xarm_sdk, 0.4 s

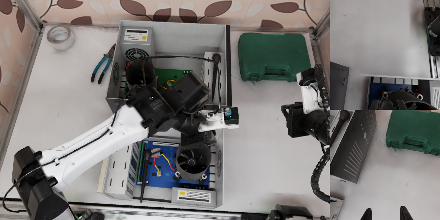R 267 -297 258, 68 12 -72, 17 -99 -1, 29. L 212 -103 206, -9 -63 -77, -100 4 8, 17. Camera -3 1 857, 41 2 -91, 0 -100 -2
right.set_servo_cartesian([267.4, -297.2, 257.9, -179.5, -43.9, 9.2])
right.set_gripper_position(268)
left.set_servo_cartesian([211.9, -102.7, 205.5, 174.2, -39.3, -88.8])
left.set_gripper_position(156)

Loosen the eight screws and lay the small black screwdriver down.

right.set_servo_cartesian([267.5, -297.2, 258.0, -179.5, -43.9, 9.2])
left.set_servo_cartesian([219.0, -97.4, 194.7, 177.3, -35.4, -55.5])
left.set_gripper_position(0)
